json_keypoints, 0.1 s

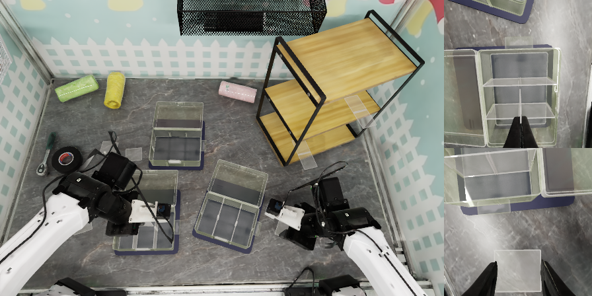R 180 -215 66, 17 38 -91, 92 -40 0, 47. L 190 174 100, -1 -26 -96, -100 3 0, 1. Camera -5 -3 863, 47 -5 -88, -2 -100 4
{"right": {"points": [160.3, -260.9, 175.2, 149.4, -201.6, 66.2, 210.9, -228.2, 66.2]}, "left": {"points": [190.5, 205.2, 216.0, 179.3, 173.8, 100.2, 200.2, 173.3, 100.2]}}

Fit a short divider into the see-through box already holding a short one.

{"right": {"points": [160.3, -260.8, 175.3, 151.7, -202.5, 66.3, 208.6, -227.0, 66.3]}, "left": {"points": [190.6, 205.1, 210.6, 179.8, 173.8, 94.9, 199.8, 173.3, 94.9]}}
